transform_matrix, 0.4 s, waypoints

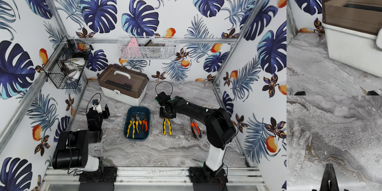R 343 -100 79, 32 -6 -95, -8 -100 4, 27. L 379 338 134, 97 9 -23, 10 -100 0, 63. Camera -134 61 882, 63 0 -78, 0 -100 1
right matrix: 0.944 -0.078 0.319 0.343 -0.062 -0.996 -0.061 -0.100 0.323 0.038 -0.946 0.079; gripper: 0.027
left matrix: 0.230 0.097 0.968 0.379 0.026 -0.995 0.094 0.338 0.973 0.003 -0.232 0.134; gripper: 0.063

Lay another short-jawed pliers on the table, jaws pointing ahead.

right matrix: 0.931 -0.001 0.366 0.346 0.013 -0.999 -0.036 -0.200 0.365 0.038 -0.930 0.060; gripper: 0.000
left matrix: 0.231 0.097 0.968 0.379 0.027 -0.995 0.093 0.338 0.973 0.004 -0.233 0.134; gripper: 0.064
